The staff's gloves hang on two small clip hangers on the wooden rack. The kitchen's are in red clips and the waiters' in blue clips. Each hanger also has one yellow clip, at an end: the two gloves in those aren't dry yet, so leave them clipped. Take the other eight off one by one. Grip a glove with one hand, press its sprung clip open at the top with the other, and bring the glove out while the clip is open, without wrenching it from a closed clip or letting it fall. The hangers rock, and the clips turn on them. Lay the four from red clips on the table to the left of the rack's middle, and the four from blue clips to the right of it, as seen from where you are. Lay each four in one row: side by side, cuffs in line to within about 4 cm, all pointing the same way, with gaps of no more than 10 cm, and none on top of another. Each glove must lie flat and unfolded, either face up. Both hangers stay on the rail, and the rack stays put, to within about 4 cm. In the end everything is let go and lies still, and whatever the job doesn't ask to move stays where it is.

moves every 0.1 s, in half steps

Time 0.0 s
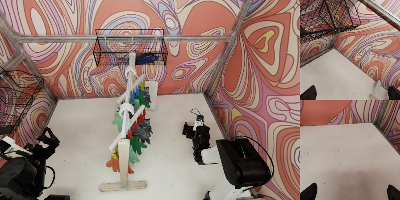C548 R569682369513534593599498487094 L398627316457511590575449542095

R467480473498490500460 L544500536501528504460
R434460445498480500460 L585500571504558511460
R395438417498456500460 L635498596510590520460
R377430405500438500481 L665490600517610526480
R374436398500426502489 L674484575526618530490
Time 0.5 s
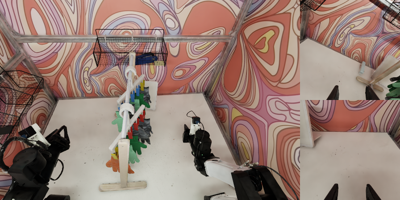C548 R554668357492529595600499508038 L415633330494514599589455512036

R369444393498416502500 L673480552533618529500
R369444393500416502500 L664486518541618531500
R370440391501416504500 L657490492544616532500
R368432391501416504500 L640496458551614529500
R369416395505418507500 L630498435555614528500
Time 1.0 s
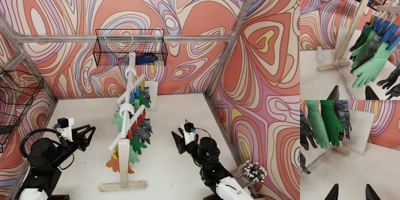C548 R533654340450521584586500551038 L439640336551509585582467454036

R371398395510416510500 L609504408558612524500
R373392392512416513500 L594510393559610522500
R381398395509420514500 L571516386556598518500
R386396399509422514500 L555520385552590515500
R398404411506436511500 L535514403543568509500
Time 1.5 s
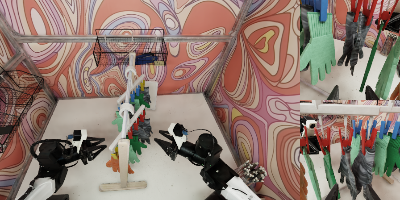C548 R507630320412508546547500589038 L456650320593502538537488408036

R408416422502450509500 L520512423533552507500
R426434435501466506500 L510508451523532505500
R443446449499478506500 L504504472514518503500
R466458466499490504500 L501504486508510502500
R478464479499496504500 L500502492504506501500
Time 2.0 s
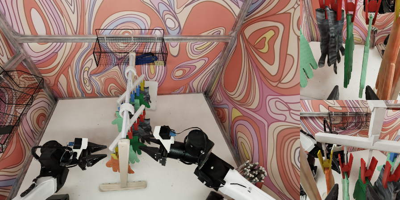C548 R494621308403506525525500597038 L458651313598501522522497402036

R489474492 L499502494
R494482499 L499500496
R498486502 L499500496
R498486502
R498484502
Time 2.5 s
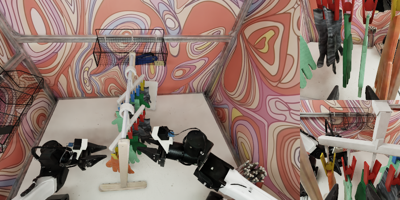C548 R492620307403506525525500597038 L458651312598501520520499402036

R500484502
R500484500
R500490500
hold
hold
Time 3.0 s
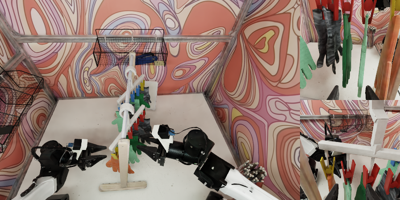C548 R492618307403505526526501597038 L458651312598501520520499402036

hold
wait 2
R476506499502496500500 L514500493500508500486
R451514500502494500500 L528500483500516500486
R436514505502494502500 L548500486500526500492
R434510513 L561498490500534500500
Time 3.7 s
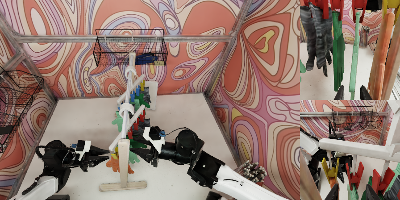C548 R485622306403508521522502598038 L462652309599501510510496401023

R441498518505502505500 L567490502506536499500
R447480518508502510500 L570484508511536498500
R460474516508502512500 L556480508515528497500
R470482514506502509500 L539480508515520497500
R486486507505502507500 L521484506513508497500
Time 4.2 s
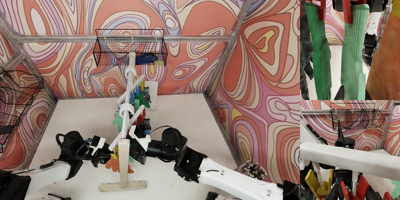C548 R475624309403508521521502598038 L473653309599501490490495401023

R493484505505502507500 L511486504509504498500
R497484504505502505500 L507490504507504497500
R500488502505502505500 L505490503
R500490502 L505492503
R500492502 L505492503502502498494
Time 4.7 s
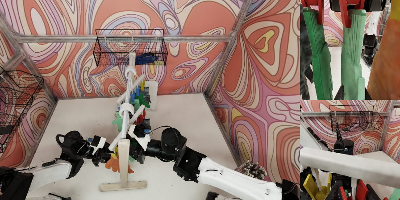C548 R475622309403506522522501597037 L474652309599500489489498401021

R500494502 L505492503502502500494
L504494503
L502496502
hold
R500506500
